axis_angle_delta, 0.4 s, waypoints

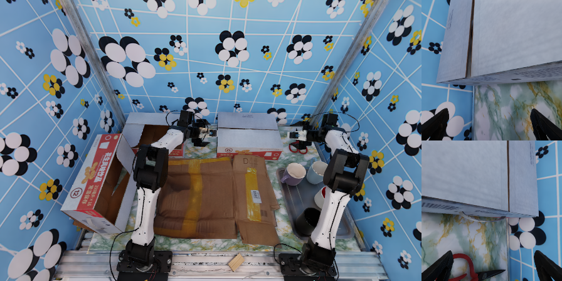R 569 -362 121, 57 55 -61, 73 -1 68, 92. L 572 83 117, 49 -65 -59, -76 2 -65, 92. Camera -124 62 886, 64 1 -76, 2 -100 1

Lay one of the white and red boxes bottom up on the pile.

right position: -0.3 0.7 -0.7; rotation: 0.51 0.78 0.35 2.9; gripper: 9.3
left position: 0.0 0.0 0.1; rotation: 0.56 -0.29 -0.77 0.3; gripper: 9.3
